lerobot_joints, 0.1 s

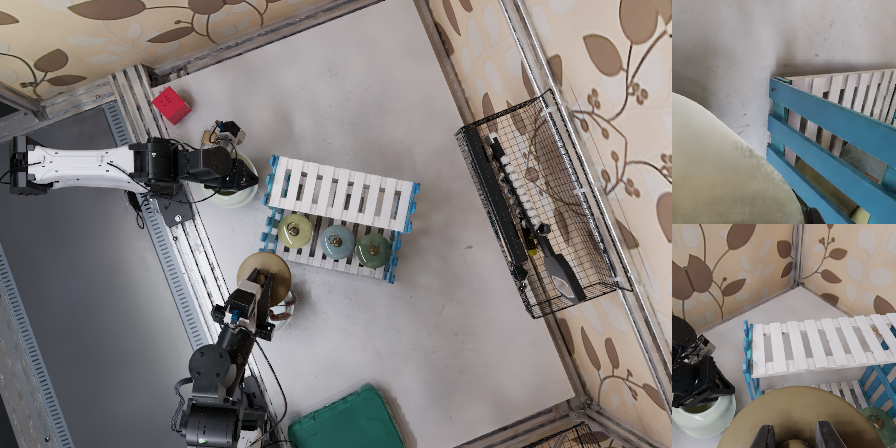R joints 65 71 91 -43 14 5, 193 4 421, 60 70 -38, 76 -65 1, 20. L joints -19 42 32 -43 4 -84, 205 223 126, 54 -26 -80, 71 -36 60, 14. Camera 326 3 1296, 2 5 -100, 93 -36 0
{"right_j1.pos": 65.0, "right_j2.pos": 71.3, "right_j3.pos": 90.5, "right_j4.pos": -42.5, "right_j5.pos": 14.3, "right_j6.pos": 5.3, "right_grip.pos": 22, "left_j1.pos": -18.5, "left_j2.pos": 42.3, "left_j3.pos": 31.9, "left_j4.pos": -43.4, "left_j5.pos": 4.3, "left_j6.pos": -83.8, "left_grip.pos": 15}

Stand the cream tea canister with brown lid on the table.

{"right_j1.pos": 65.0, "right_j2.pos": 71.3, "right_j3.pos": 90.5, "right_j4.pos": -42.5, "right_j5.pos": 14.3, "right_j6.pos": 5.3, "right_grip.pos": 0, "left_j1.pos": -17.9, "left_j2.pos": 42.1, "left_j3.pos": 26.9, "left_j4.pos": -34.6, "left_j5.pos": 5.8, "left_j6.pos": -83.6, "left_grip.pos": 8}
